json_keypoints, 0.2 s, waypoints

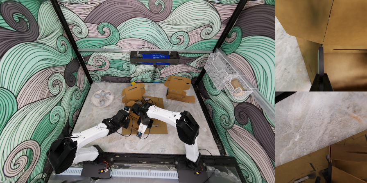R 211 -4 71, -2 -3 -100, 37 93 -3, 9. L 261 143 83, 61 -22 -76, -35 -94 -2, 6. Camera -139 30 882, 65 4 -76, 5 -100 -1
{"right": {"points": [213.9, -0.3, 190.5, 206.0, -17.1, 71.0, 216.8, 10.1, 70.1]}, "left": {"points": [187.4, 168.5, 173.9, 256.3, 130.2, 82.4, 265.5, 154.8, 82.8]}}

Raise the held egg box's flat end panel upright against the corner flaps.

{"right": {"points": [206.7, -18.3, 187.5, 200.1, -33.0, 67.7, 210.8, -6.2, 67.3]}, "left": {"points": [189.6, 168.0, 177.3, 261.2, 132.4, 87.3, 268.1, 151.5, 87.5]}}
